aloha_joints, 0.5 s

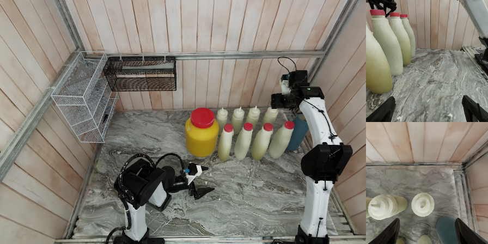R joints 0 130 139 -59 3 -3, 575 -320 234, 63 -6 -78, -1 -100 7, 75. L joints -28 107 17 85 49 4, 242 31 114, 21 -98 -5, -98 -21 -1, 90. Camera -139 101 911, 66 4 -75, 3 -100 -3
[-0.481, 1.873, 0.305, 1.489, 0.864, 0.066, 0.96, 0.002, 2.264, 2.419, -1.030, 0.061, -0.047, 0.80]

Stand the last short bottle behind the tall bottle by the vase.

[-0.481, 1.873, 0.305, 1.489, 0.864, 0.066, 0.96, 0.009, 2.237, 2.405, -1.008, 0.050, -0.048, 0.80]
